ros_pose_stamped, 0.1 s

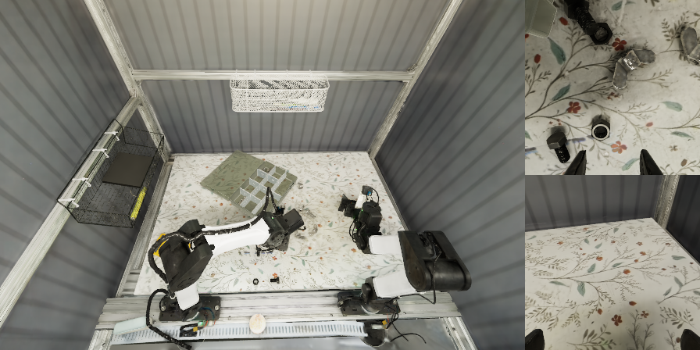R 368 -343 118, 93 -20 -29, -22 -98 -1, 94. L 205 6 80, 26 -9 -96, -25 -97 2, 38. Camera -118 68 880, 63 -2 -77, -3 -100 0
right_pose: {position: {x: 0.3680, y: -0.3428, z: 0.1175}, orientation: {x: 0.799, y: -0.090, z: 0.591, w: 0.060}}
right_gripper: {position: 0.0940}
left_pose: {position: {x: 0.2047, y: 0.0065, z: 0.0799}, orientation: {x: 0.982, y: -0.126, z: 0.135, w: 0.029}}
left_gripper: {position: 0.0378}

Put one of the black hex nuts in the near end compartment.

right_pose: {position: {x: 0.3681, y: -0.3427, z: 0.1178}, orientation: {x: 0.799, y: -0.090, z: 0.591, w: 0.060}}
left_pose: {position: {x: 0.1950, y: 0.0240, z: 0.0645}, orientation: {x: 0.986, y: -0.116, z: 0.123, w: 0.003}}
left_gripper: {position: 0.0384}
